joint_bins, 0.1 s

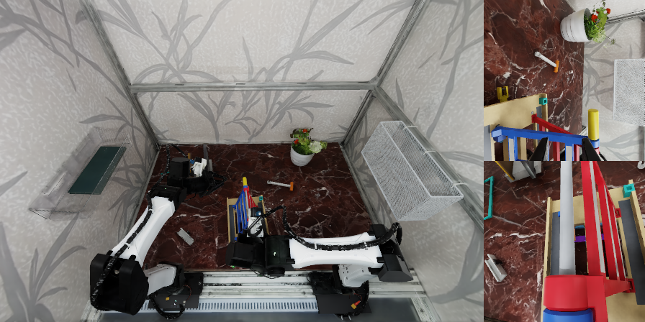R joints 86 90 72 -49 41 79, 132 41 187, 68 26 -68, 8 -96 -28, 7. L joints -10 71 54 -22 44 -49, 314 132 240, 44 -78 -45, 3 -49 87, 26. Camera -119 46 888, 64 1 -77, 0 -100 -1

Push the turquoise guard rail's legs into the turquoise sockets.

128 128 128 128 128 128 0 136 128 125 125 116 142 75
